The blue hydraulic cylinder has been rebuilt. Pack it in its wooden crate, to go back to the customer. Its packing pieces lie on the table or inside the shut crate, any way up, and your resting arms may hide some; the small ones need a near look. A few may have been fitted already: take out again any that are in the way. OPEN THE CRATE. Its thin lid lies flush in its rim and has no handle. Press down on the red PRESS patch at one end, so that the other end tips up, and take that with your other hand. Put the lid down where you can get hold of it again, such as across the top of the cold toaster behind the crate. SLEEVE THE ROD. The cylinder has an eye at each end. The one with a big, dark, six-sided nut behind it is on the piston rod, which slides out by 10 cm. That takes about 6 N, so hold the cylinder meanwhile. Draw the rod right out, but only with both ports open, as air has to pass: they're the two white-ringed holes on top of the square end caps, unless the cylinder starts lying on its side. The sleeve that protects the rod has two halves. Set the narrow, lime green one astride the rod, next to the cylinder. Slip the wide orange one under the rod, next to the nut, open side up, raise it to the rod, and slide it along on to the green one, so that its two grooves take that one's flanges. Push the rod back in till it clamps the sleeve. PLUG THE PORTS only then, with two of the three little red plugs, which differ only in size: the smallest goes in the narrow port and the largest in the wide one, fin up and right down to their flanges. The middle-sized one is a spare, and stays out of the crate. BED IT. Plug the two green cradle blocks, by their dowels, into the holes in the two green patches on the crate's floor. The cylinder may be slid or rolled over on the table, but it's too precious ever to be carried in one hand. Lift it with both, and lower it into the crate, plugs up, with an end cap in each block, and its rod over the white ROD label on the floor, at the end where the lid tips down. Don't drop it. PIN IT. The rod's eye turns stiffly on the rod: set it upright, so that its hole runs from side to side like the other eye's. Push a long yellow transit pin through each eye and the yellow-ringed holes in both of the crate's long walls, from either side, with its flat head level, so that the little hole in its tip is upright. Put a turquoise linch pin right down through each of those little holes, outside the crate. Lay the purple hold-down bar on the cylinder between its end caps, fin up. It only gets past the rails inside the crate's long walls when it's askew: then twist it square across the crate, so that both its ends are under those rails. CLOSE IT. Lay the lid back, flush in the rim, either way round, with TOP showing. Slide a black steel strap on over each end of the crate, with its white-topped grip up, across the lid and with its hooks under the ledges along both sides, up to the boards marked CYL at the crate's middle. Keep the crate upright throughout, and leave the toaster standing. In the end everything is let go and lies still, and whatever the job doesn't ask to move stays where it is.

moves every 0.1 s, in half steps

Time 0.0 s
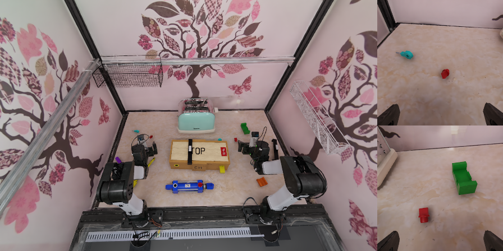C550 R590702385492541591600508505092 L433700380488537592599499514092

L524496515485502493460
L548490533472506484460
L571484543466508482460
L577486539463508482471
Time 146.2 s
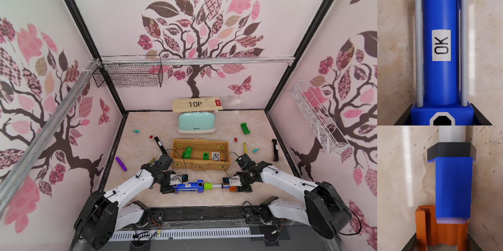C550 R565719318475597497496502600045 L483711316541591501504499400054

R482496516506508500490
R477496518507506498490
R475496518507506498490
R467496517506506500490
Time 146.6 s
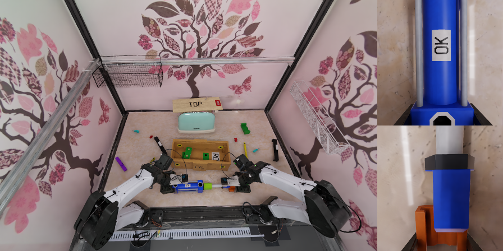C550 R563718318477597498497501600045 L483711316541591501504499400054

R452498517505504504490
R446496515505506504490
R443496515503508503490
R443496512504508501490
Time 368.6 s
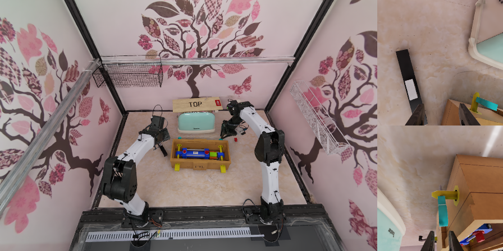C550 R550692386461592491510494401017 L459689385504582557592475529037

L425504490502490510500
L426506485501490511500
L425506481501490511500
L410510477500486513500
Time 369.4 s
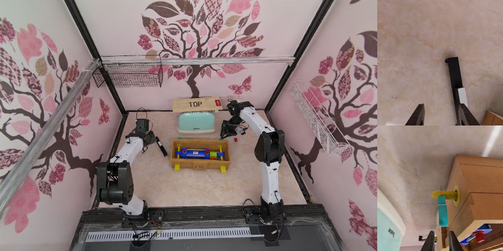C550 R550693386461592491510494401017 L437693380491584554589482542037

L428506474501490511500
L433506470499490510500
L432506466499490510500
L418510458498486512500
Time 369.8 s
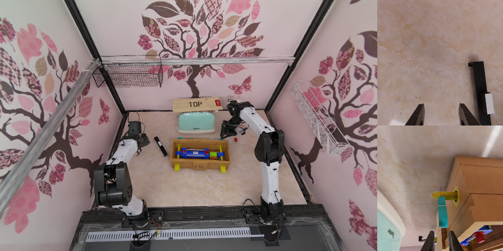C550 R551693386461592491510494401017 L426694376485584551587486548037

L433508465499490510500
L438508461498490512500
L437510457497490510500
L422512447495486512500
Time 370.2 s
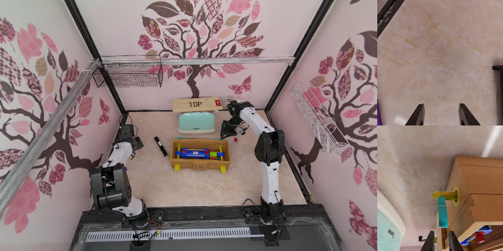C550 R550693386461592491510494401017 L416697371480585548584489554037

L438508459497488510500
L444510455497490510500
L443512450497488510500
L435514440495486509500
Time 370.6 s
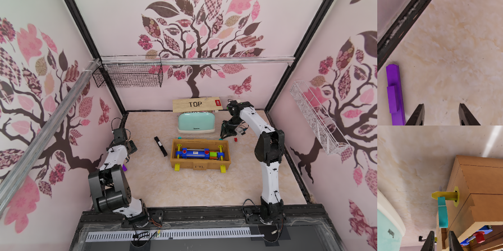C550 R550693386461592491510494401017 L409698366475586545580493559037

L445510451496488507500
L458508457496492507500
L467508462496494507500
L468508460498492506500
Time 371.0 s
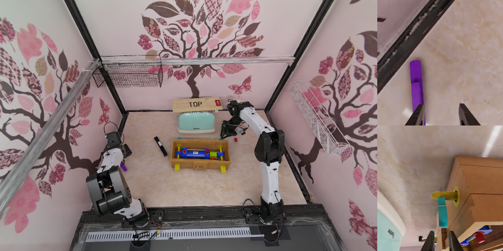C550 R550693386461592491510494401017 L401700359471587540576496565037

L471506463498492506500
L476506467498494506500
L479504472498494506500
L481504473498494506500
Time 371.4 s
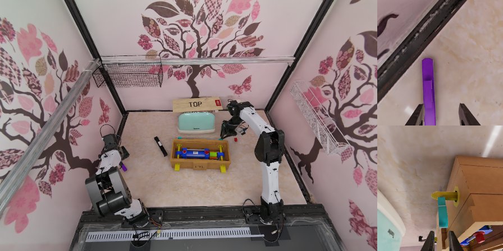C550 R551693386461592491510494401017 L397701356469587538574497567037

L481504473498496506500
L482506472498496506500
L482506472499496504500
L487502478
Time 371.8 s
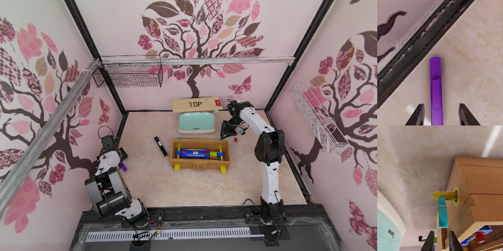C550 R551693386461592491510494401017 L396702354468587537573498569037

L490500484
L495500488
L496500489
L496500489
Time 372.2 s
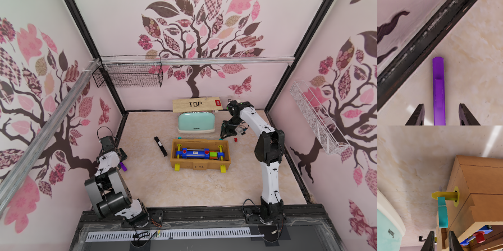C550 R551693386461592491510494401017 L395702353467587537572498569037

L498500490
L497500495
L497500497
hold
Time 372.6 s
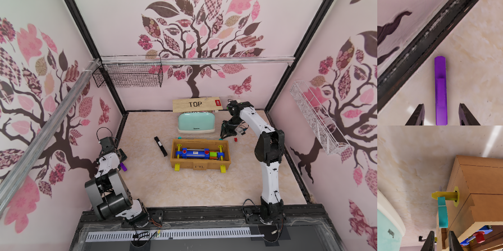C550 R551693386461592491510494401017 L395702352467587537572498569037

hold
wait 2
L502524501500498500500
L500544503500496500500
L502546504
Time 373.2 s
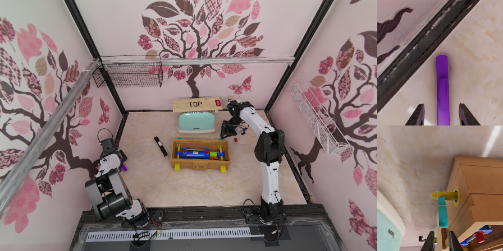C550 R551693386461592491510494401017 L394705351466586537572499569037

L498546512
L496538515
L494536513501498498500
L495534512
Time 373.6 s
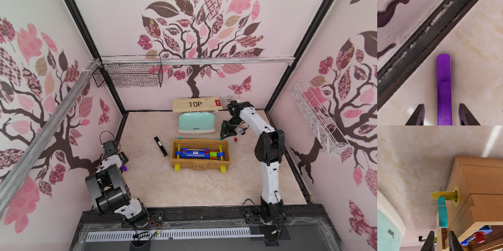C550 R551693386461592491510494401017 L394710352465586536572500570037

L497530513
L498528512
L499528507
L499528507
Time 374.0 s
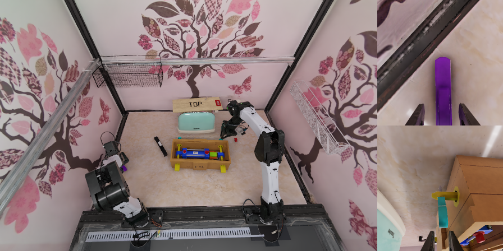C550 R551693386461592491510494401017 L393713353465586537572500570037

L500528506
L500524506
L502520504
L503514503
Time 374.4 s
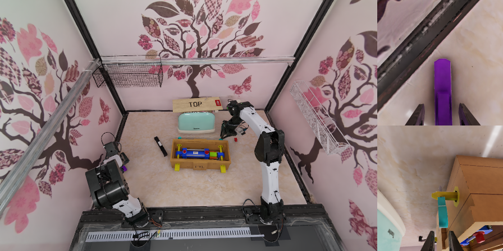C550 R550693386461592491510494401017 L393715354465586537572500570037

L503514500
L504514498
L504514498
L504514498
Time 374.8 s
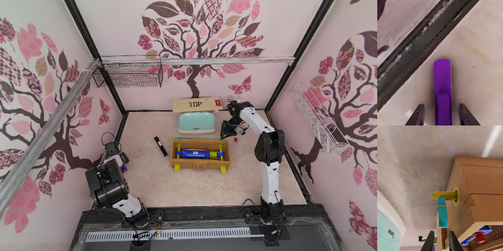C550 R551693386461592491510494401017 L393715354465586537572500570037

L503510500
L503504500
hold
hold
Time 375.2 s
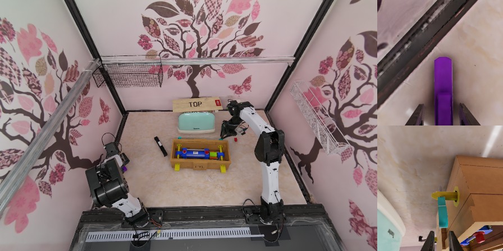C550 R551693386461592491510494401016 L393716353465587536571500570037

hold
L502500501500500500468
L502500501500500500468
L502500501500500500485
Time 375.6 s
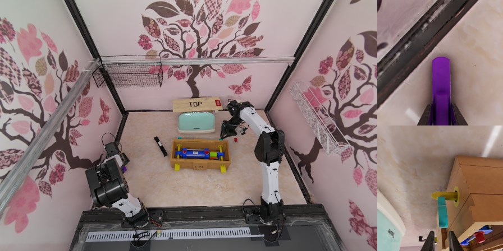C550 R551693386461592491510494401016 L393716353465587536571499570019

L502500501500500500487
L502500501500500500487
L502500501500500500487
L504482501498502499490
L506466500
L523444519497514497490
L542426540498526499490
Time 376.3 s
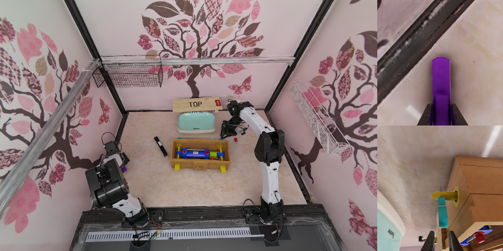C550 R551693386461592491510494401016 L394714354467588534572500569019

L559426560502536501490
L569442561500540500490
L571460552497540500490
L571464546497538500490
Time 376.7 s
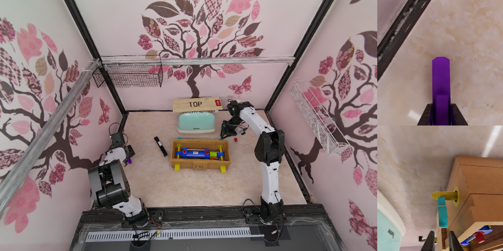C550 R551693386461592491510494401016 L405707364475588541584499555019

L572462548497540500490
L575464547497540500490
L578464544497540500490
L580468541497540500490
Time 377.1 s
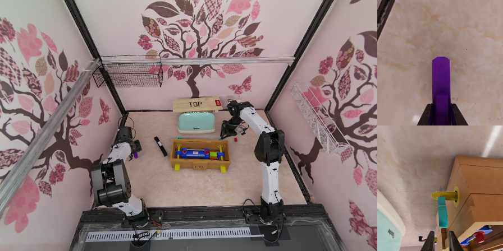C550 R551693386461592491510494401016 L417702371483588545593499538019

L581468537496540502490
L555476525496528502490
L557476522499528502490
L564474520499530502490
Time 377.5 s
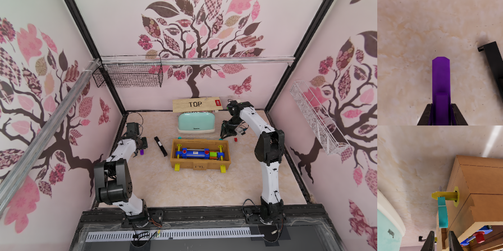C550 R551693386461592491510494401016 L426699375489588547597499525019

L579468524499536502490
L564470523500530500490
L563470519500530500490
L568474512499530502490
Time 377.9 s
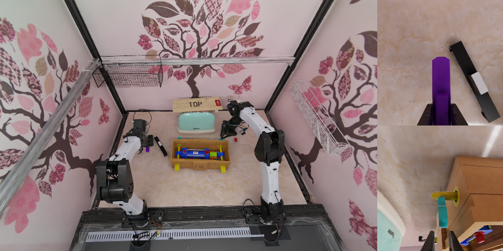C550 R551693386461592491510494401016 L438695379496588548600499510019

L581470516499536502490
L569472514499530502490
L568470510499530502490
L570470504499530502490
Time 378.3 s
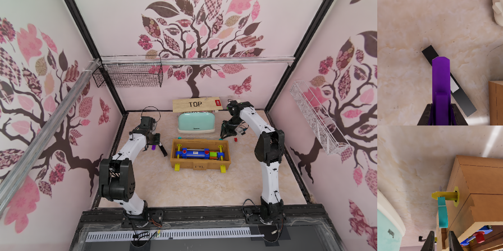C550 R551693386461592491510494401016 L449692380503588548600500495019

L583468504499536502490
L568472502500530500490
L568474500500530500490
L570474494499530502490
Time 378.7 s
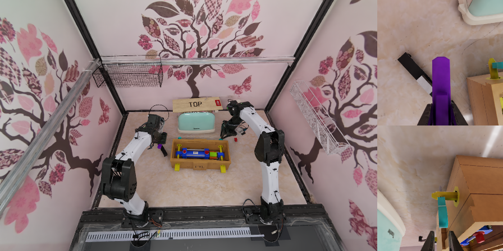C550 R551693386461592491510494401016 L460689380509588547598499481019

L583466494499536502490
L572470495500530500490
L570470491500530500490
L571472484500530500490
